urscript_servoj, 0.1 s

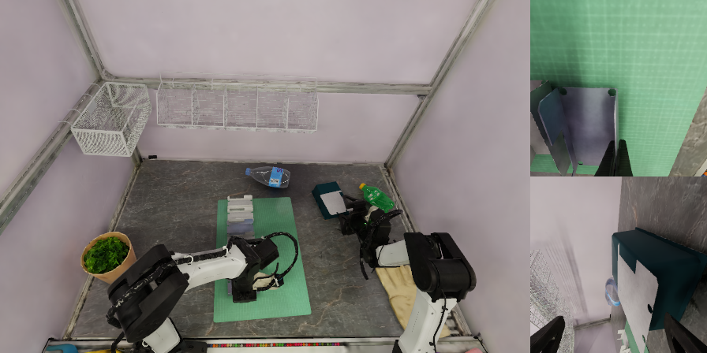R joints 5 117 45 56 -15 86, 494 -210 85, 90 35 -26, -24 -9 -97, 92. L joints -46 91 50 -49 -1 33, 173 125 34, -1 1 -100, -98 -19 1, 1. Camera -95 85 881, 66 1 -75, 7 -100 6
servoj([0.0951, 2.0382, 0.7923, 0.9718, -0.2700, 1.5086]) # right
rq_move(2) # right
servoj([-0.8027, 1.5969, 0.8779, -0.8522, -0.0192, 0.5714]) # left
rq_move(253) # left

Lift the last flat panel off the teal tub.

servoj([0.0959, 2.0382, 0.7923, 0.9706, -0.2687, 1.5091]) # right
rq_move(12) # right
rq_move(255) # left
